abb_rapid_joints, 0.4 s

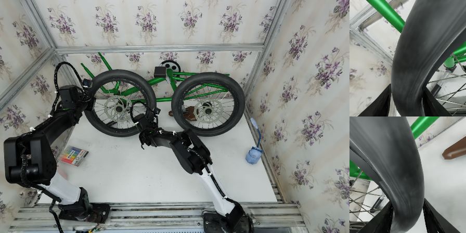R joints 47 138 98 7 30 55, 471 111 93, 87 22 -45, -6 -84 -54, 56. L joints 11 91 65 2 0 25, 475 402 251, 90 20 -40, 3 -92 -39, 56. Camera -156 -99 840, 67 5 -74, 8 -100 0
T_ROB_R: MoveAbsJ [47.4,137.5,97.6,7.0,29.9,55.2], vmax, fine, tool0;
T_ROB_R: g_MoveTo 55.6;
T_ROB_L: MoveAbsJ [10.5,91.0,65.0,2.0,-0.4,24.7], vmax, fine, tool0;
T_ROB_L: g_MoveTo 56.3;

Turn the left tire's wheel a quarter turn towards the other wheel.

T_ROB_R: MoveAbsJ [48.1,140.7,98.0,17.4,32.5,61.0], vmax, fine, tool0;
T_ROB_R: g_MoveTo 15.4;
T_ROB_L: MoveAbsJ [8.5,90.6,70.1,2.9,-1.5,32.7], vmax, fine, tool0;
T_ROB_L: g_MoveTo 16.0;
